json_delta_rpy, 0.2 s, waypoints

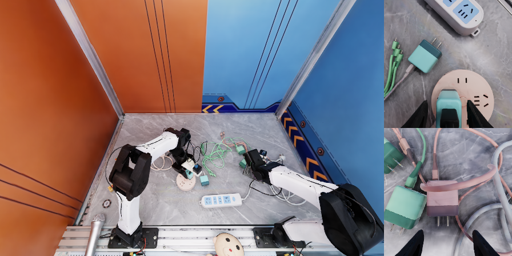R 279 -269 35, 42 -25 -87, -47 -88 3, 61. L 261 73 68, -33 -36 -87, -75 66 1, 49. Camera -57 57 793, 65 0 -76, 0 -100 0

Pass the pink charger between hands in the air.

{"right": {"position": {"x": 16.1, "y": -2.8, "z": -2.6}, "rotation": {"roll": 0.5, "pitch": -1.7, "yaw": 0.6}, "grip": 0.66}, "left": {"position": {"x": 0.5, "y": 1.0, "z": 3.2}, "rotation": {"roll": 0.1, "pitch": -0.1, "yaw": 0.0}, "grip": 0.53}}
